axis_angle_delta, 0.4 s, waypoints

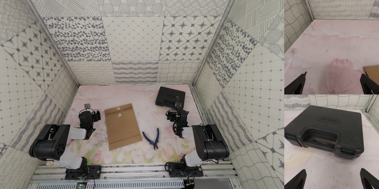R 371 -309 78, 87 -9 -48, -8 -100 3, 93. L 377 337 83, 87 26 -42, 23 -97 -11, 93. Camera -110 -42 874, 64 -1 -77, -2 -100 0

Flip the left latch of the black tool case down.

right position: 2.4 0.6 1.0; rotation: -0.50 0.65 0.57 20.2; gripper: 8.0
